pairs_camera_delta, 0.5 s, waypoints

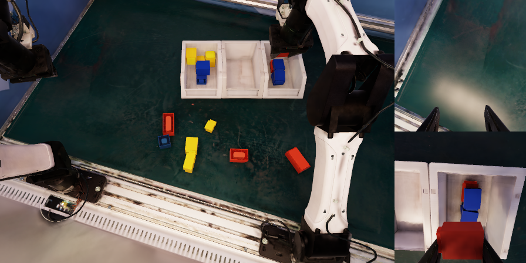R 237 -220 753, 0 26 96, 100 -5 1, 42. L -397 -147 685, -6 12 99, 97 -21 8, 52. Camera 699, -1 -44 -90

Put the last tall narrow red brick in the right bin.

R: position x=+16 y=-5 z=+4 rotation rx=-0.8 ry=+1.5 rz=+2.8 grip=-42 | L: position x=+0 y=+0 z=+0 rotation rx=+0.0 ry=-0.1 rz=+0.1 grip=-1
